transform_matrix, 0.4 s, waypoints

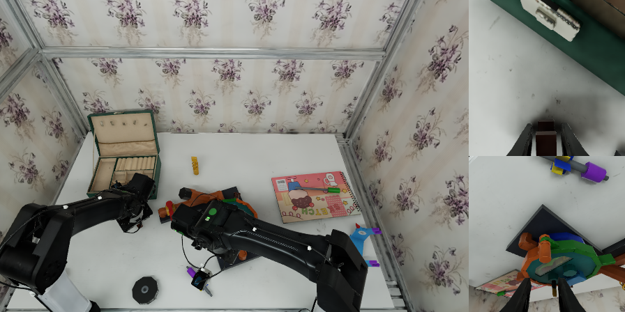R 184 -49 136, 27 -11 -96, 50 86 4, 28. L 332 262 15, 32 26 -91, 63 -77 0, 28. Camera -113 -62 867, 65 -1 -76, 0 -100 2
right matrix: -0.823 0.501 0.266 0.184 0.489 0.865 -0.113 -0.049 -0.287 0.037 -0.957 0.136; gripper: 0.028
left matrix: 0.704 0.634 0.320 0.332 0.576 -0.774 0.263 0.262 0.414 -0.001 -0.910 0.015; gripper: 0.028

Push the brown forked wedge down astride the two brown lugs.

right matrix: -0.823 0.501 0.266 0.184 0.489 0.865 -0.114 -0.049 -0.287 0.036 -0.957 0.136
left matrix: 0.705 0.634 0.318 0.331 0.576 -0.774 0.264 0.262 0.413 -0.002 -0.911 0.014; gripper: 0.012
